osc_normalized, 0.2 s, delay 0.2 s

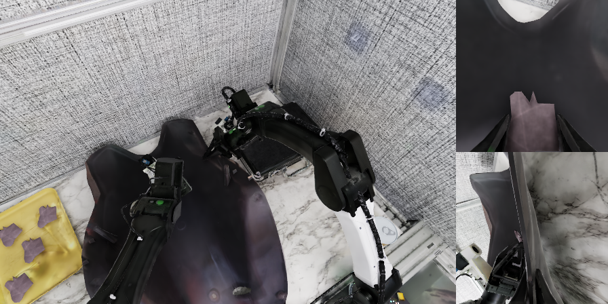R 515 -141 111, 18 80 -57, -39 -47 -79, 8. L 509 -13 75, 63 -15 -76, 6 -97 24, 50. Camera 152 -2 752, 46 -27 -85, -51 -86 -1

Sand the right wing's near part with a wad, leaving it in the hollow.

[0.000, 0.000, 0.000, 0.000, 0.000, 0.000, 0.97, 0.009, 0.002, -0.016, -0.003, -0.001, 0.000, 0.76]
